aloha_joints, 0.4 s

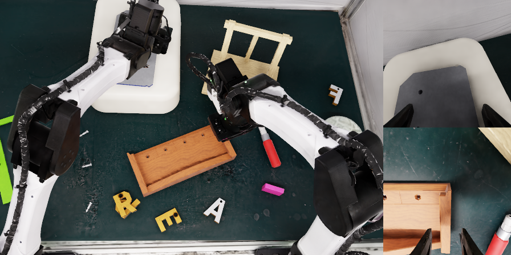R joints 27 106 74 -53 0 5, 314 -145 63, 8 4 -100, 38 -93 0, 36. L joints -28 137 111 -13 -20 -2, 594 59 114, 81 -4 -59, -19 -96 -19, 86. Camera -5 5 860, 38 -7 -92, -3 -100 7
[-0.485, 2.390, 1.946, -0.235, -0.344, -0.027, 0.91, 0.475, 1.842, 1.283, -0.924, 0.001, 0.083, 0.38]

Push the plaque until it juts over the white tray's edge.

[-0.485, 2.395, 1.941, -0.227, -0.342, -0.030, 0.91, 0.478, 1.860, 1.290, -0.935, 0.003, 0.086, 0.37]
